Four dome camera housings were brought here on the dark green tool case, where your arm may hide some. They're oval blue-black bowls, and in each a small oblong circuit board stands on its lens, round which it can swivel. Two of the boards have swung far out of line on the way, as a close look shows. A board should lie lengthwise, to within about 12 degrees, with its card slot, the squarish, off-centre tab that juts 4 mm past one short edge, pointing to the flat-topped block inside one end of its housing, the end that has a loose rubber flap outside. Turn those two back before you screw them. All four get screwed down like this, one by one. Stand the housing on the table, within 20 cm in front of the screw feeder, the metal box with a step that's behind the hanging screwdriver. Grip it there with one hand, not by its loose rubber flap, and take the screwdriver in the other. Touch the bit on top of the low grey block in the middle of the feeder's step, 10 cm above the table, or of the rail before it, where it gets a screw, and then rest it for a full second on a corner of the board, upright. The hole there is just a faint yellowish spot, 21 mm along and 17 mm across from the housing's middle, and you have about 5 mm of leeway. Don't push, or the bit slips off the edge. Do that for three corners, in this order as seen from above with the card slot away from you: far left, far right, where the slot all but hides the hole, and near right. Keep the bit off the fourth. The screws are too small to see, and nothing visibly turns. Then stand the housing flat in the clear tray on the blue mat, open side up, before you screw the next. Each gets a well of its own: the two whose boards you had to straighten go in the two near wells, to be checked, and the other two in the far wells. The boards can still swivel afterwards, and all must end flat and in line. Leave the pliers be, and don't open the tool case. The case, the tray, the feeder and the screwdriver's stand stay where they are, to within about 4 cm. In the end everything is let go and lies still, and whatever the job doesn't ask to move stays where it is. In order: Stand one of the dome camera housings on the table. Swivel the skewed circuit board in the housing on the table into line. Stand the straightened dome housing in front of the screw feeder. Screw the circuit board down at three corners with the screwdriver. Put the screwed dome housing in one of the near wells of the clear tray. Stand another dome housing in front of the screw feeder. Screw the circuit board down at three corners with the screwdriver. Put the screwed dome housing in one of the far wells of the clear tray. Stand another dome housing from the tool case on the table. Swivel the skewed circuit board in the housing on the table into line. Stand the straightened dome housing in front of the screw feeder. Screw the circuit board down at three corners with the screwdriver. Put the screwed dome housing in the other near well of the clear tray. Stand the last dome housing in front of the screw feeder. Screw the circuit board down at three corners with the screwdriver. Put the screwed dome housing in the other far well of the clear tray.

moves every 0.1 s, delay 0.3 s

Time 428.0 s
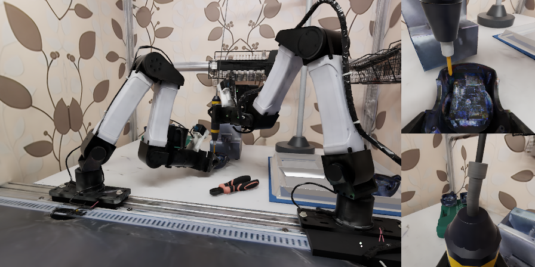C511 R512523478451499587587501549031 L509565462566526571573501432076

R500502500 L499502500
R500502500 L499502500
R500502500 L499502500
L499502500
L499502500
L499502500
L499502500
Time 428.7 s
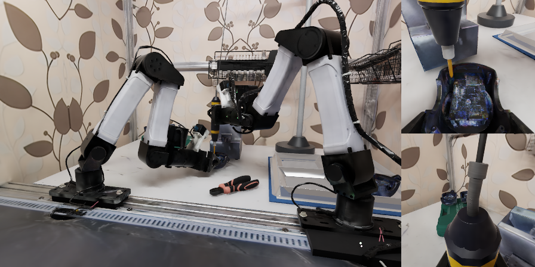C511 R512523478451499587587500549031 L509565462566526571573501432076

L499502500
L499502500
R500506500498500499490 L499502500
R500512500496500498490 L499502500
R500513500495500497490 L499502500
R500512500496500498490 L499502500
R500510500496500498490 L499502500
R500510500496500498490 L499502500
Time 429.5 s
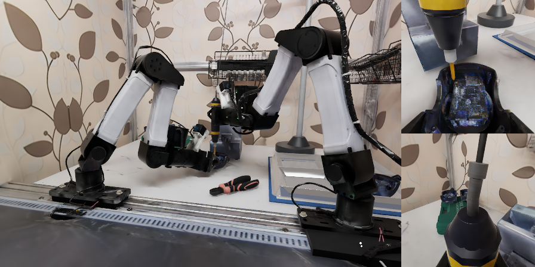C511 R512525478451502587587500549031 L509565462566526571573501432076

R500511500496500498490 L499502500
R500512500495500497490 L499502500
R500514499495500497490 L499502500
R500515499494500497490 L499502500
R500514499495500497490 L499502500
R500512500495500497490 L499502500
R500514499495500497490 L499502500
R500515499494500497490 L499502500
R500514500495500497490 L499502500
R500512500495500497490 L499502500
R500511500496500498490 L499502500
R500510500496500498490 L499502500
R501490502500500500490 L499502500
R502471504503500502490 L499502500
R507454514 L499502500
R513438523502500501490 L499502500
R519428535503499502490 L499502500
R527428543503499502490 L499502500
